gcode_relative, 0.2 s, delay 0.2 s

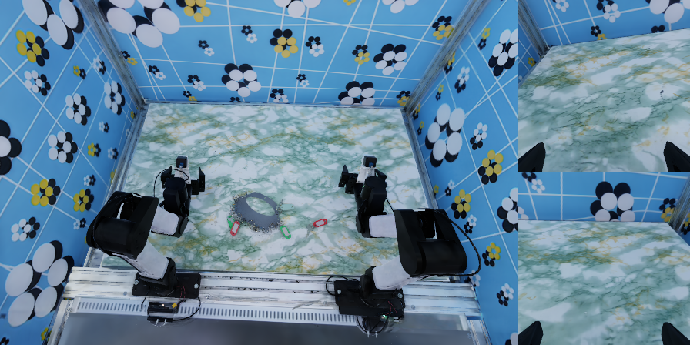R 385 -303 89, 95 -9 -31, -8 -100 5, 92. L 366 298 76, 94 14 -31, 10 -98 -17, 92. Camera -115 12 918, 50 3 -87, 5 -100 -1

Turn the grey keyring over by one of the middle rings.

T1 G91 G1 X-11.7 Y5.0 Z3.4 A4.0 B2.7 C-1.1 S84.5
T2 G91 G1 X-16.9 Y-15.7 Z2.0 A-4.8 B1.8 C0.7 S82.4
